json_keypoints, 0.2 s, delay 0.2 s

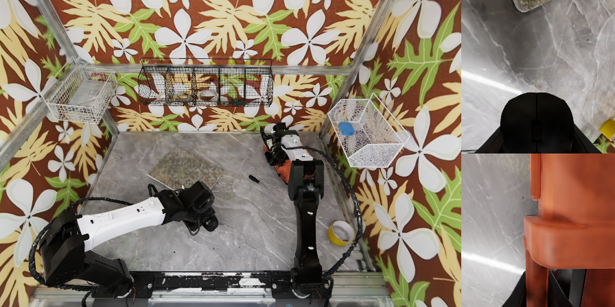R 516 -272 23, 18 5 -98, 34 -94 2, 18. L 210 27 98, 24 -33 -91, 54 -74 40, 57. Camera -118 -57 882, 63 -1 -78, 0 -100 1
{"right": {"points": [493.9, -277.5, 140.7, 509.4, -253.7, 22.6, 522.3, -289.4, 23.2]}, "left": {"points": [181.4, 66.6, 207.4, 230.7, -0.8, 113.1, 189.4, 55.8, 82.2]}}

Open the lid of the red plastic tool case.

{"right": {"points": [493.5, -251.9, 142.3, 513.5, -230.9, 24.7, 521.9, -262.3, 25.0]}, "left": {"points": [181.6, 66.5, 207.4, 223.6, 8.8, 107.8, 196.7, 45.9, 87.6]}}
